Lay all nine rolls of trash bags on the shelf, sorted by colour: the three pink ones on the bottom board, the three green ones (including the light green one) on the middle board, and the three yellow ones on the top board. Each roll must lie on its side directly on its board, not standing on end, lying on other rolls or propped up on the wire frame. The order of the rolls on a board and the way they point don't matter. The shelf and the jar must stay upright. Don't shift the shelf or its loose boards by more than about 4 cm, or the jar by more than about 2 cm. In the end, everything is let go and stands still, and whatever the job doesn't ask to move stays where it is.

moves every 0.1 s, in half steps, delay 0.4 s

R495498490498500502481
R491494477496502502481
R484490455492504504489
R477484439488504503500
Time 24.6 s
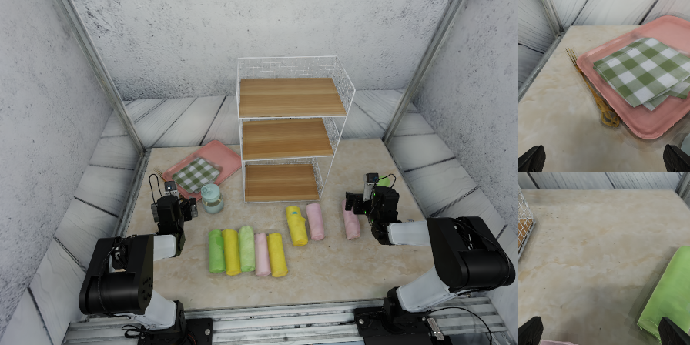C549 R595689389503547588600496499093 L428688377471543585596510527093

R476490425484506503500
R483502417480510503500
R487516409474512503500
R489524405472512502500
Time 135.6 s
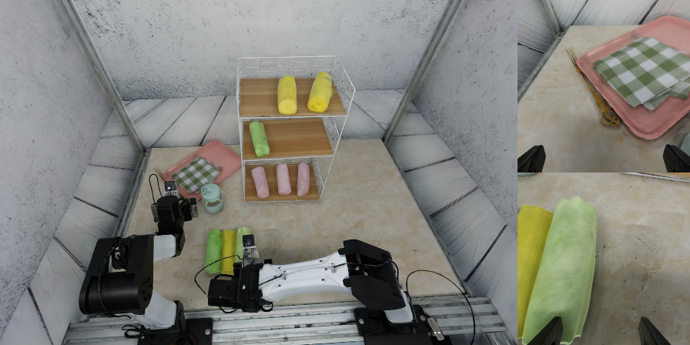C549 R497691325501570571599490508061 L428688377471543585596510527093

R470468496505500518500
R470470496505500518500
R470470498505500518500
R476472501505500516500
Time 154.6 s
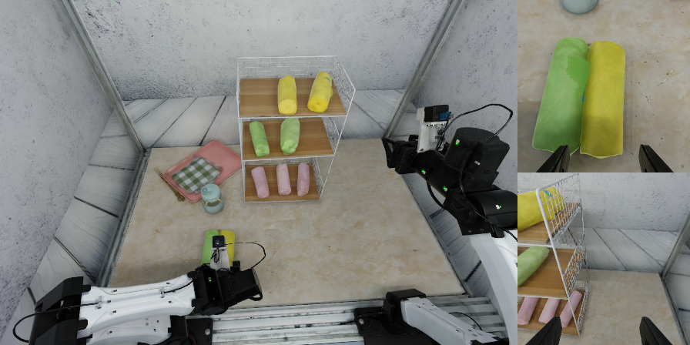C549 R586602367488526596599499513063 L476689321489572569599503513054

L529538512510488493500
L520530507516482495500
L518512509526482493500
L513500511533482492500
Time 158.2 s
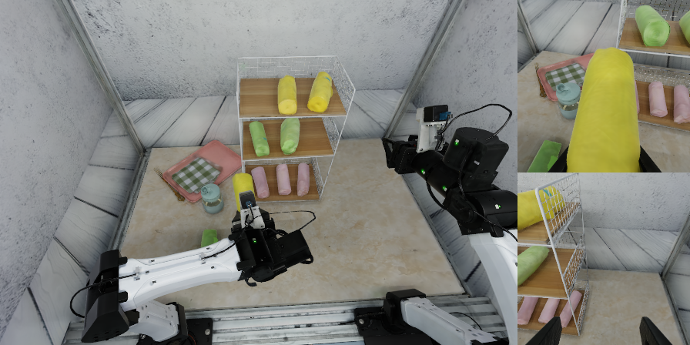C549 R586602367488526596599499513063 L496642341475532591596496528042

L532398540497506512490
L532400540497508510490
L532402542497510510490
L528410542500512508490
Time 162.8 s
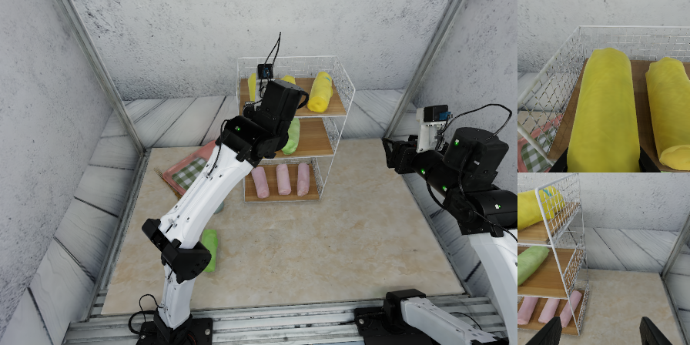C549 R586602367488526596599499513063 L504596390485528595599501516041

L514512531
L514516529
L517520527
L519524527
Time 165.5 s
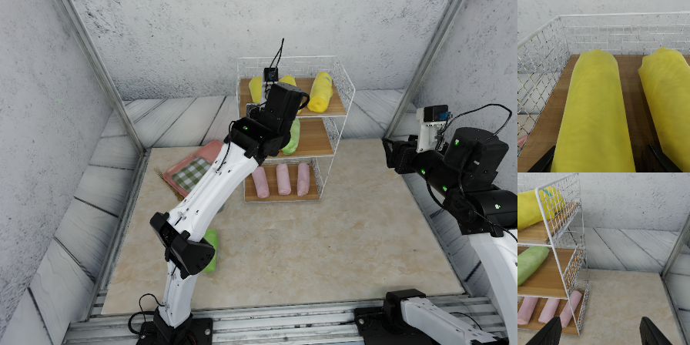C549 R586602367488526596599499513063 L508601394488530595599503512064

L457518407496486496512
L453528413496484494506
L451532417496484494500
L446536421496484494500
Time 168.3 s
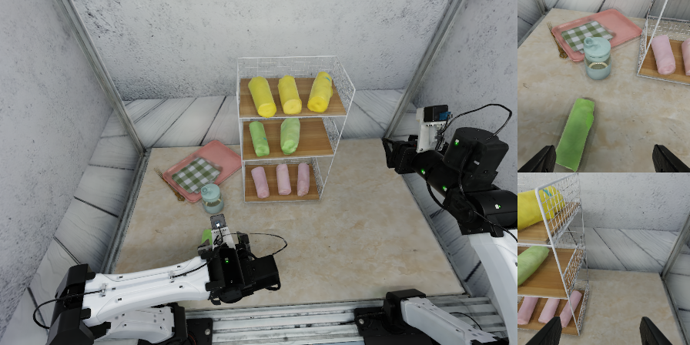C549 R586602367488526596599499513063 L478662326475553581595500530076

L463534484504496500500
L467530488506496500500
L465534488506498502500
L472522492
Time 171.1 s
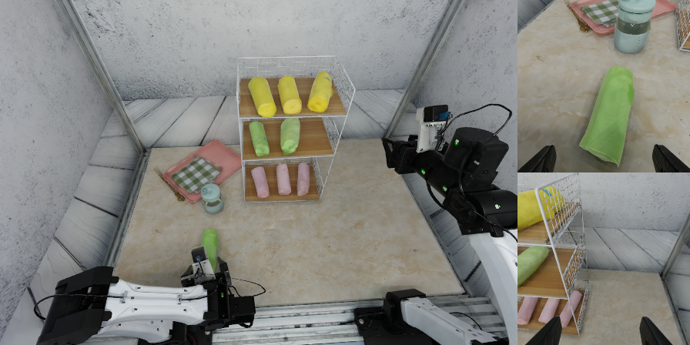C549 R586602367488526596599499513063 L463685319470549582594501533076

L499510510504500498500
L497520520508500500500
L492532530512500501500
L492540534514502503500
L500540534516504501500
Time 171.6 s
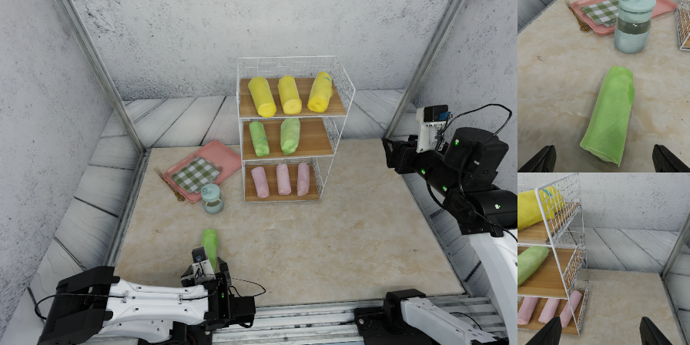C549 R586602367488526596599499513063 L464685320470549582594501533076

L508536535518504501500
L512534533518504499500
L512532531516504497500
L513530525516504495500
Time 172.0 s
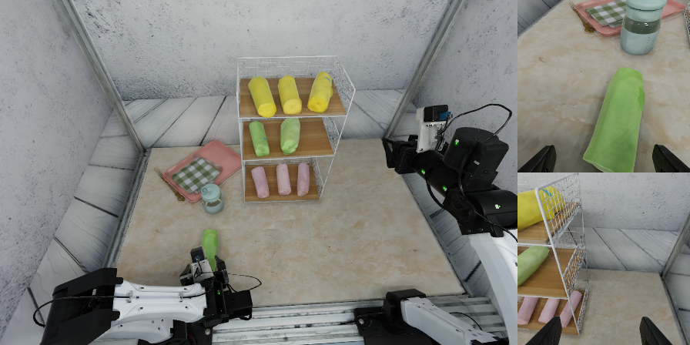C549 R586602367488526596599499513063 L460691323467544583593503535076

L515528523515504491500
L517524519514504493500
L513522515513502491500
L515512513511500491500
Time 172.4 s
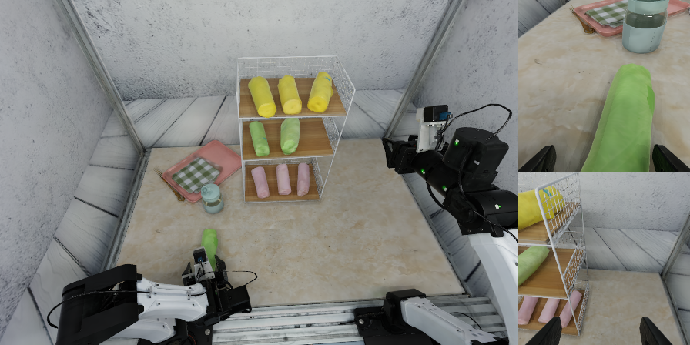C549 R586602367488526596599499513063 L459697326466539585594505535076

L511508511509500490500
L508502508509500490460
L504500506506500492460
L500498504506500496460
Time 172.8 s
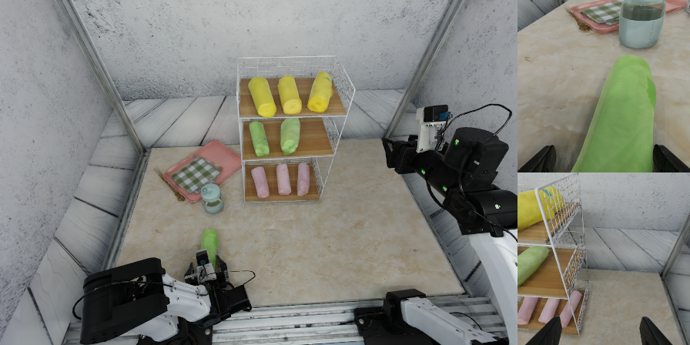C549 R586602367488526596599499513063 L460702328467536587594505533076

L500498504504498496460
L498498502504498498460
L498498502504498498460
L498484502
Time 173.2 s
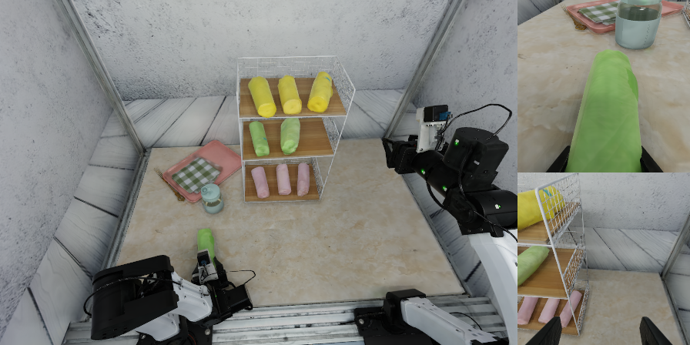C549 R586602367488526596599499513063 L461703329468535588594502533044

L498472502
L498454502
L498446502
L510426507502502504490
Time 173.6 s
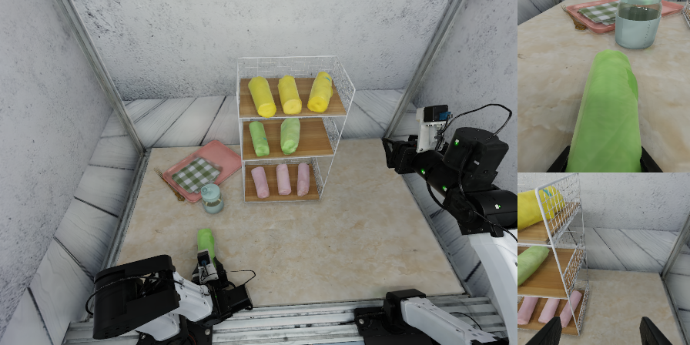C549 R586602367488526596599499513063 L461703329468535588594502533044

L520410509500504508490
L531410514501506510490
L539418516501508512490
L543434516499508516490
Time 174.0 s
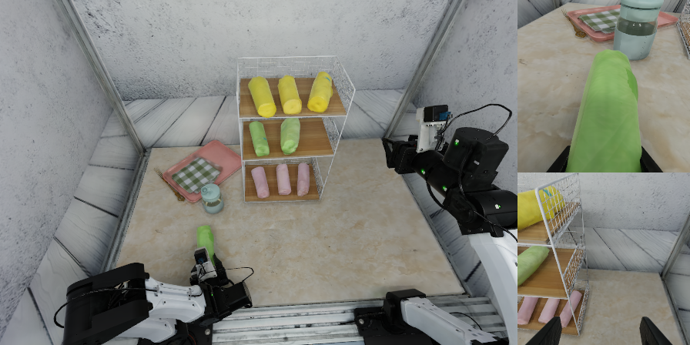C549 R586602367488526596599499513063 L462696329470535589594496533043

L551436519501510512490
L561436523504512508490
L565438524506512506490
L571438526506512504490
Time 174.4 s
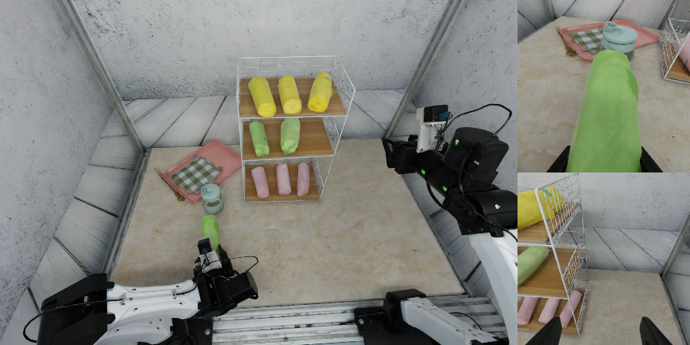C549 R586602367488526596599499513063 L468683332472534590595496531043

L579438528508512500490
L581436529508512498490
L581436529508512496490
L583436529510512497490
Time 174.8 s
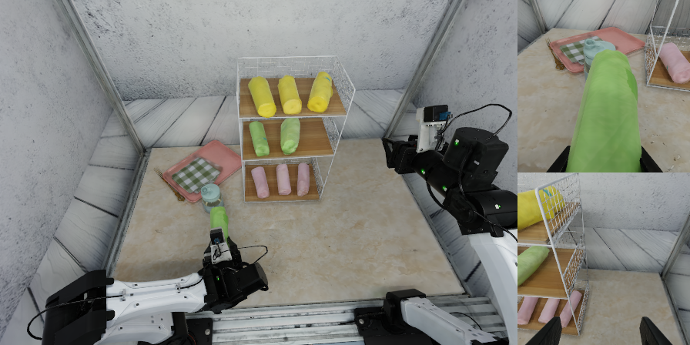C549 R586602367488526596599499513063 L476676335475532591597501526043

L585436529510512495490
L585438529510512495490
L587436529510512495490
L587434529510512493490
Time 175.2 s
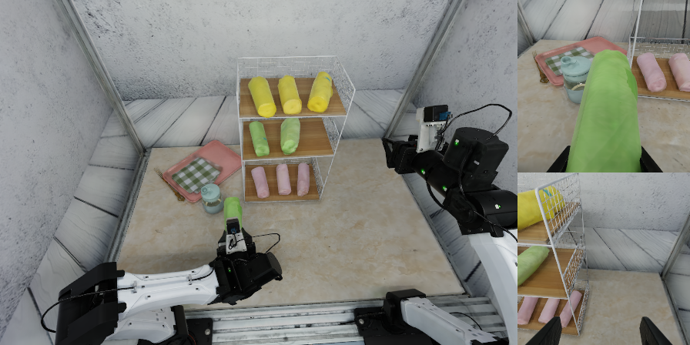C549 R586602367488526596599499513063 L487669340479530593598502521043

L589434529508512492490
L589434529508514492490
L591436529508514492490
L591438527508516492490
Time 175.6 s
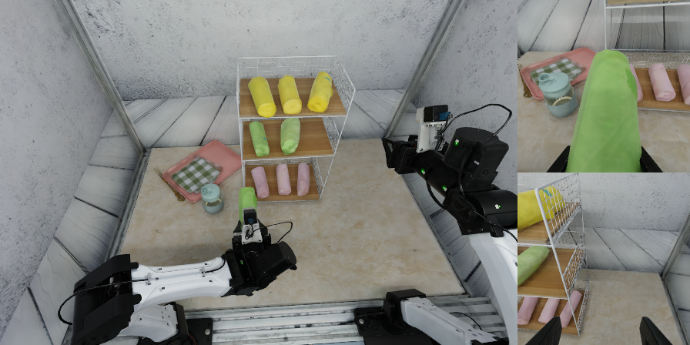C549 R586602367488526596599499513063 L498662344483527595599503516043

L593440527509516490490
L595438529509518490490
L595436529509518490490
L597436529509520490490
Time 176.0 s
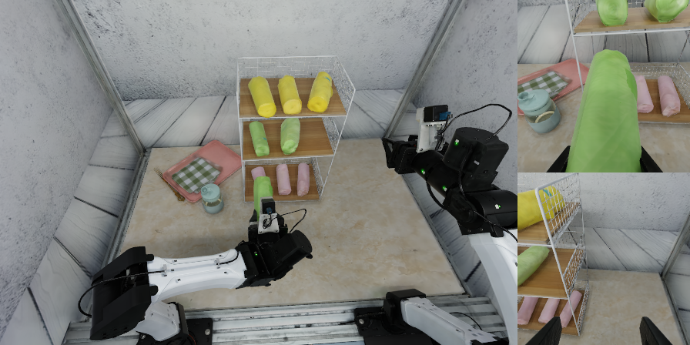C549 R586602367488526596599499513063 L508656348487523596599503513043

L596436531509520488490
L594436533509520488490
L590436533509520488490
L571446524509518488490
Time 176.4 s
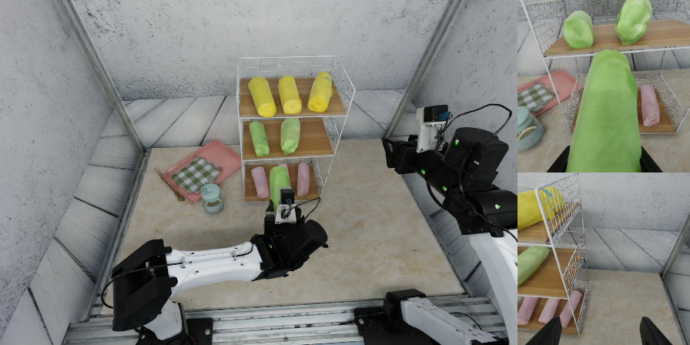C549 R586602367488526596599499513063 L521649353492520598600504508043

L563450522509516488490
L557454519507516490490
L559452521507516488490
L553452517507516488490
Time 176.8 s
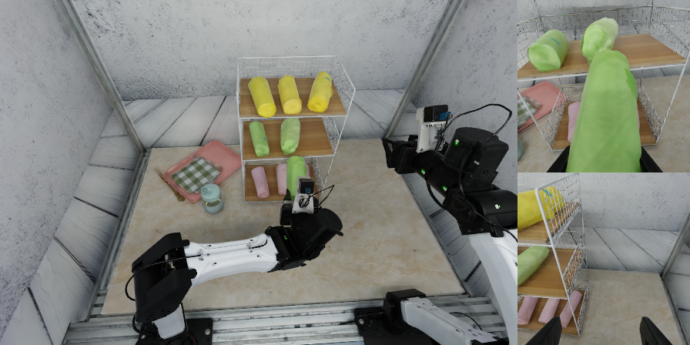C549 R586602367488526596599499513063 L530644357496517598600505503043

L543458512507514486490
L541462510507512486490
L539462512507512486490
L541460512507512486490
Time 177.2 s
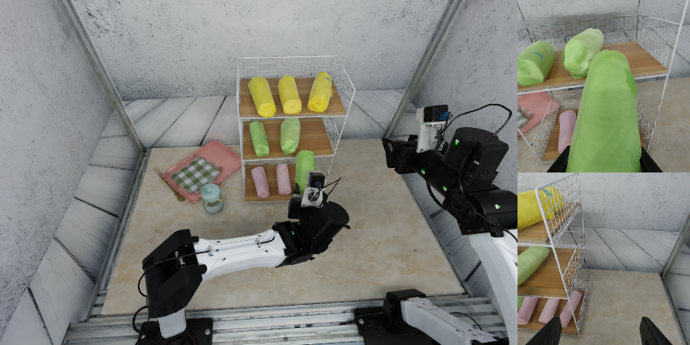C549 R586602367488526596599499513063 L536641360500515599600506499043

L539458512505512486490
L539458510505512484490
L536462508505512486490
L530470506505512488490
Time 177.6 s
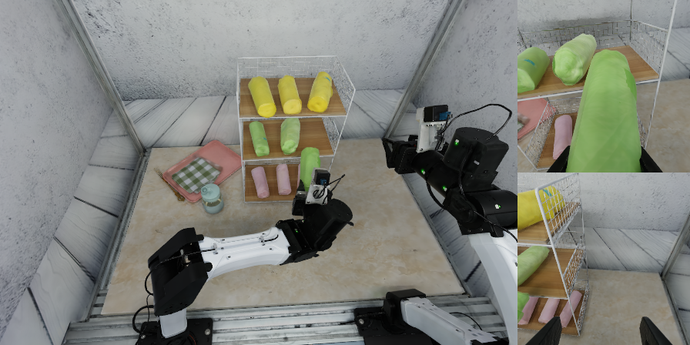C549 R586602367488526596599499513063 L539640361501514599600507498043

L526472505505512488490
L526472503505510486490
L524472503505510486490
L524472503503510486490
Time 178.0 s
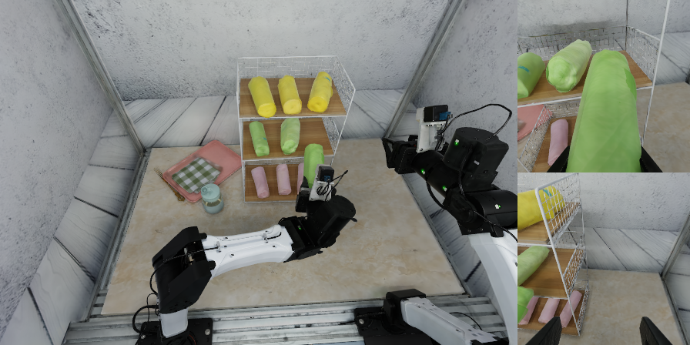C549 R586602367488526596599499513063 L541639362502513599600507497043

L520474503503510486490
L514478501503506490490
L508490500502504494490
L504496500
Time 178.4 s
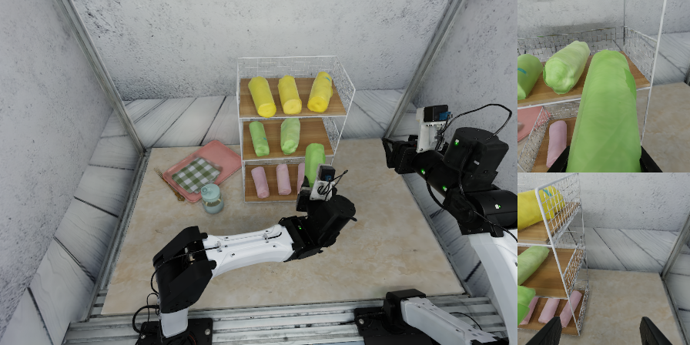C549 R586602367488526596599499513063 L542638363504512599600505495043

hold
hold
hold
hold
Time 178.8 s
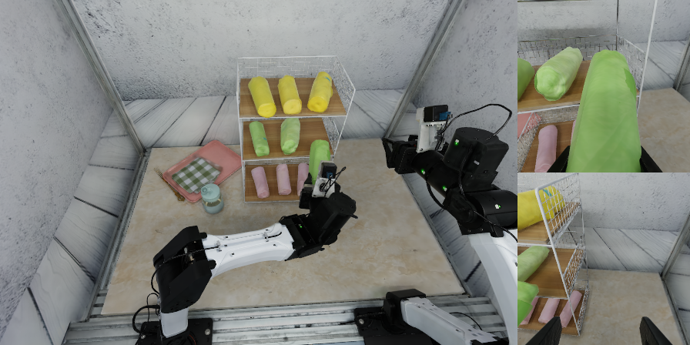C549 R586602367488526596599499513063 L544635363508511599600501492043

L499504516498496500490
L498504532
L499508552498492500490
L498514564496492502490
L504516570496492502490
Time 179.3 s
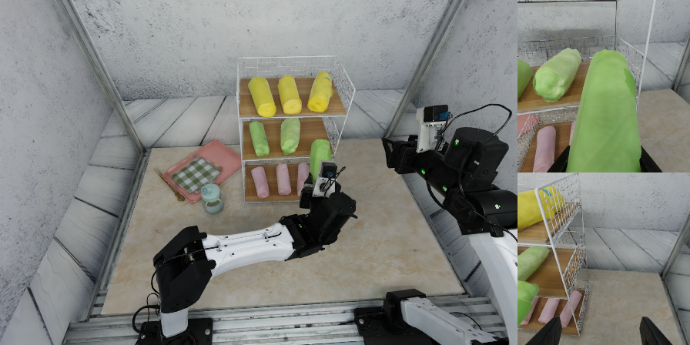C549 R586602367488526596599499513063 L545635363508511599600500492043

L506518572496494502490
L506516572
L508516571
L510516569
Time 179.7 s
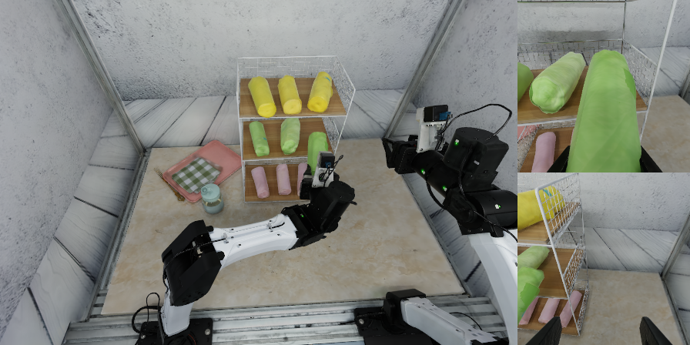C549 R586602367488526596599499513063 L544635374502510599600499498043

L510514565496502504490
L510514543496504506490
L510516535496504506490
L510516529496504506490
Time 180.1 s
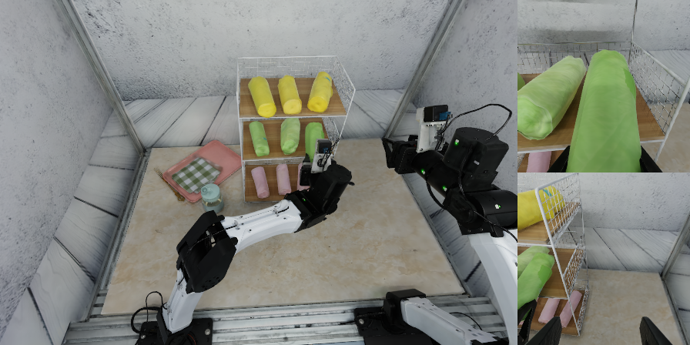C549 R586602367488526596599499513063 L545636385500511599600498501043

L510514531496502504490
L505514522496502504490
L503516518496502506490
L503516514496502504490
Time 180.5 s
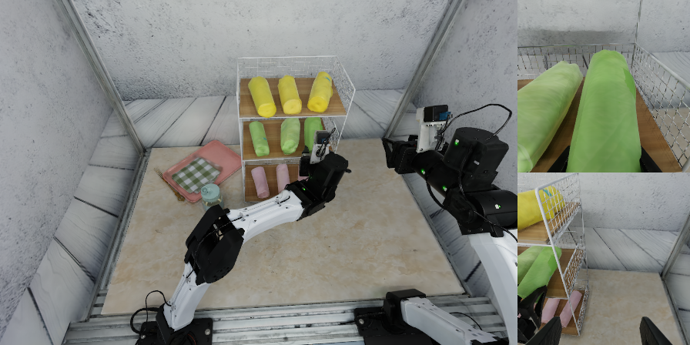C549 R586602367488526596599499513063 L546637394500511599600498501043

L505516516
L505518516
L503520516
L503524516498502506490
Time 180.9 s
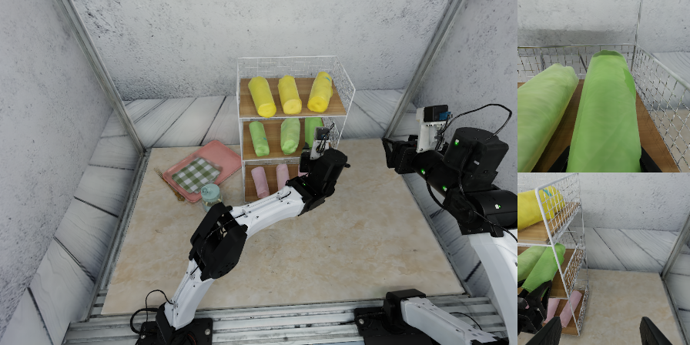C549 R586602367488526596599499513063 L546637397500511599600498500043

L503524512496502506490
L504524508496502506524
L504520504496500504524
L504520502496500504522
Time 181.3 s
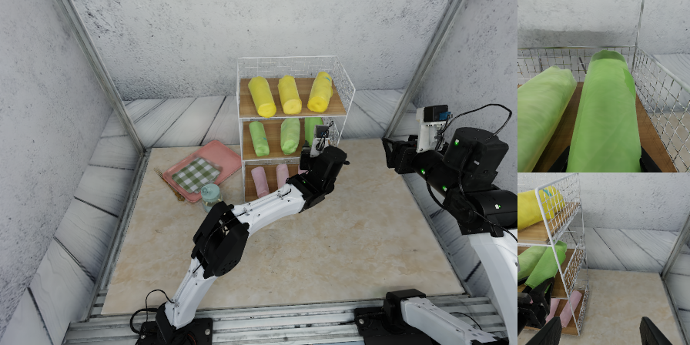C549 R586602367488526596599499513063 L546637400500511599600497500043

L504520502
L504522502496502506500
L502522500496500506500
L500516500
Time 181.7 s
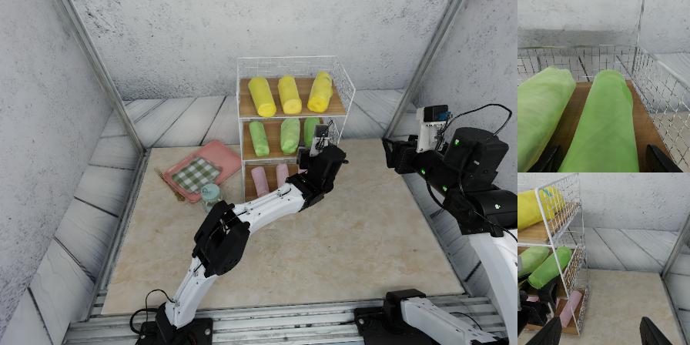C549 R586602367488526596599499513063 L546638401500511599600497500066

L500512500
L500508500
L500508500
L500508500
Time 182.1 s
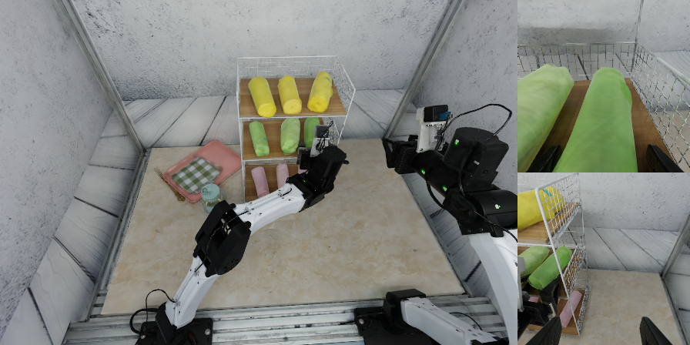C549 R586602367488526596599499513063 L547639401500512599600498500066

L500506500
L500506500
L500506500
L500506500
L500506500
L500506500
L500506500
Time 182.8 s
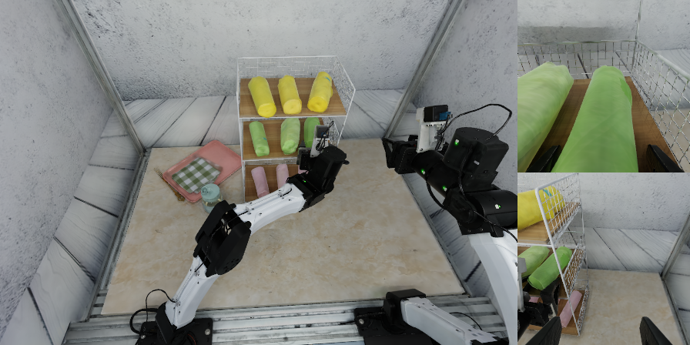C549 R586602367488526596599499513063 L547640401500512599600499500066

L500506500
L500506500
L500506500
L500504500
L500506500
L500506500
L500506500
L500506500
L500504500
L500504500
L500506500
L500506500
L500504500
L500504500
L499500486
L499496474
L497494448
L492492429
L493488413
L493482409
L491470411
L489456415504498494500
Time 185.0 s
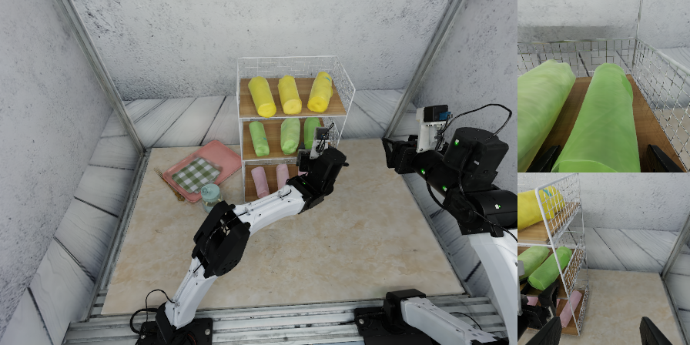C549 R586602367488526596599499513063 L546641397500513599600500500066

L487432439509496486500
L483402447513496479500
L481392451515494475500
L481398451513494477500
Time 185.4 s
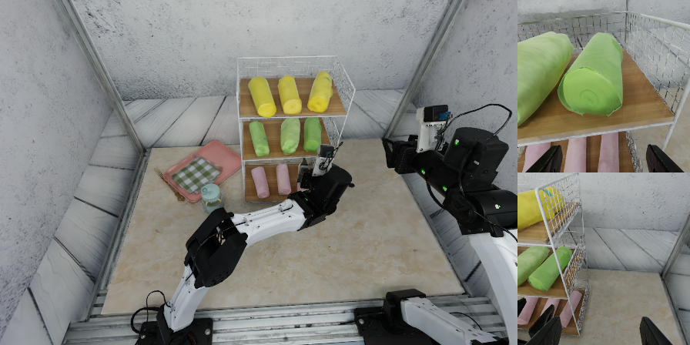C549 R586602367488526596599499513063 L547649384501518598600509497066

L485408453513494479500
L486416459511496481500
L484420465511496481500
L482420469511496481500
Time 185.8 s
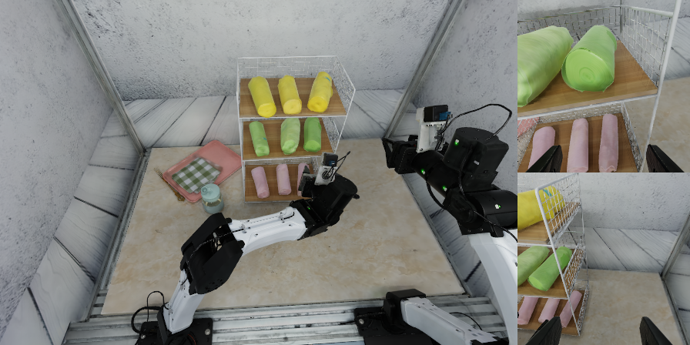C549 R586602367488526596599499513063 L547645377501518598600508498066

L482418469511496481500
L484418469511496479500
L484418467511496479500
L484420471511496479500
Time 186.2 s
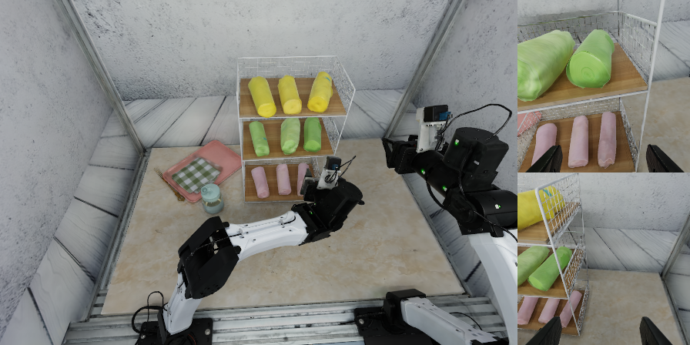C549 R586602367488526596599499513063 L548644374501517598600509497066

L483422477511496481500
L481424483511496481500
L481426487511496479500
L483424487511496479500
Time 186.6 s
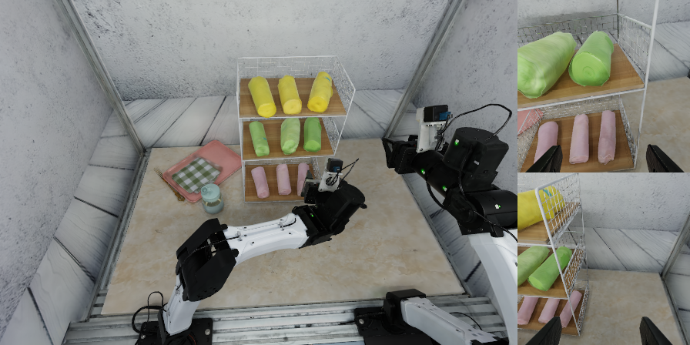C549 R586602367488526596599499513063 L548643371501517598600509497066

L483424487511496479500
L487428487511496481500
L490446491509498482500
L498472498505498490500
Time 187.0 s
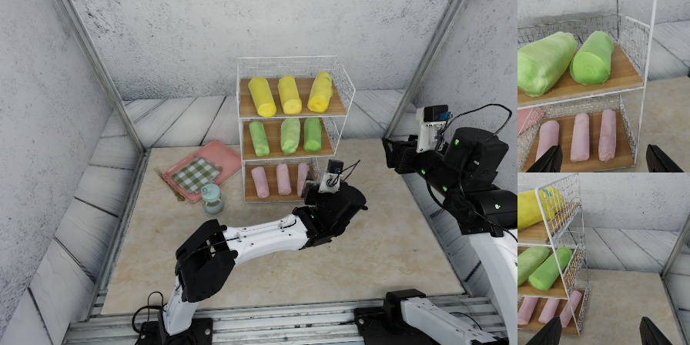C549 R586602367488526596599499513063 L548642370501517599600509498066

L502494502
L504504502
L506504502
L506504502
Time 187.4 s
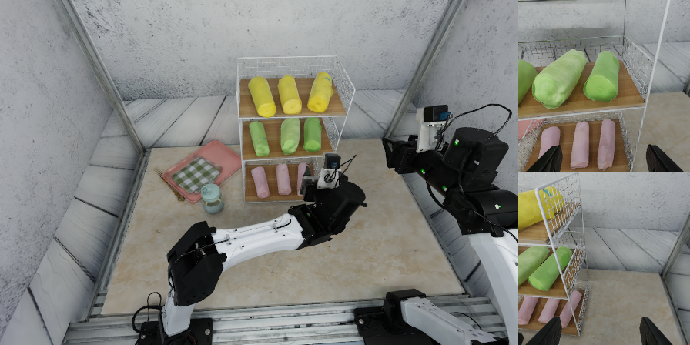C549 R586602367488526596599499513063 L546633368500512599600501500066

L506504502
L506508502
L504512502
L504516502
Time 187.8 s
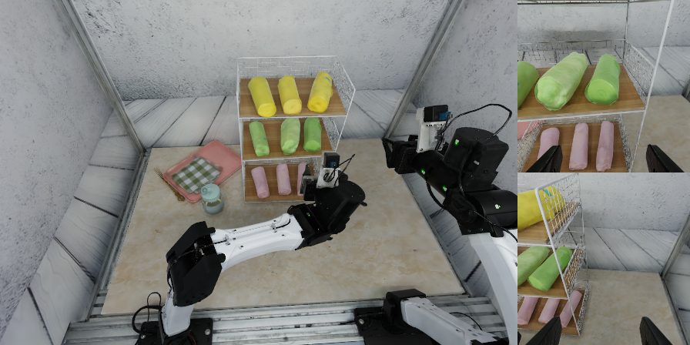C549 R586602367488526596599499513063 L545632368500512599600499500066

L504514502
L504510500
L502506500
hold
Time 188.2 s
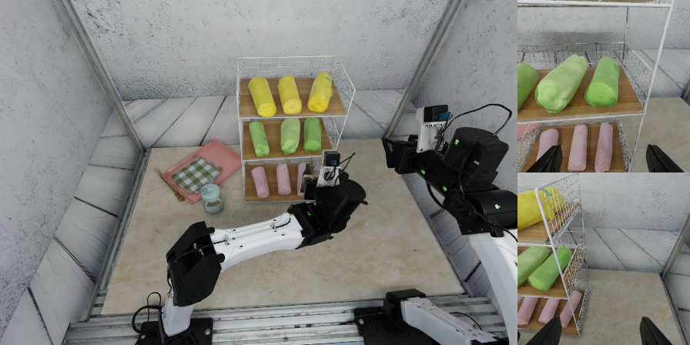C549 R586602367488526596599499513063 L546632368500512599600499500066

hold
hold
hold
hold
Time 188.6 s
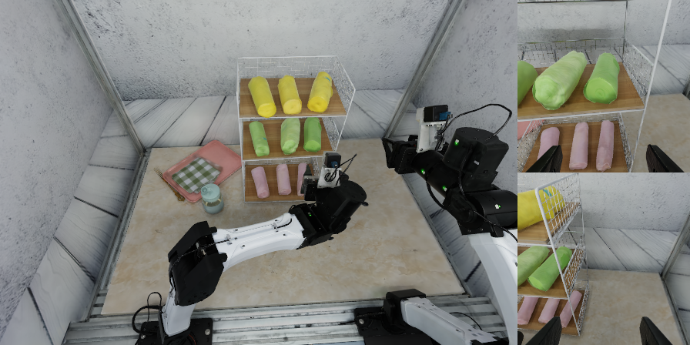C549 R586602367488526596599499513063 L546633368500512599600500500066

hold
hold
hold
hold
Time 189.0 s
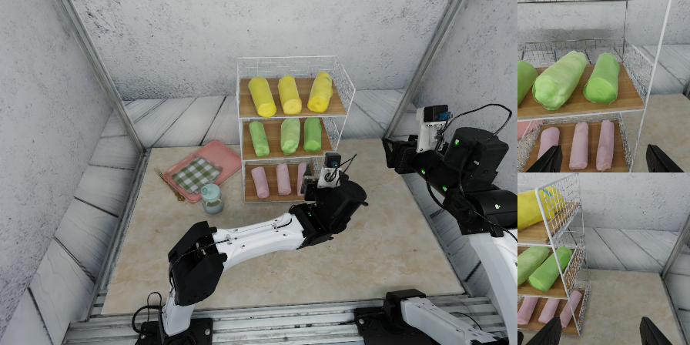C549 R586602367488526596599499513063 L546633368500512599600500500066

hold
hold
hold
hold
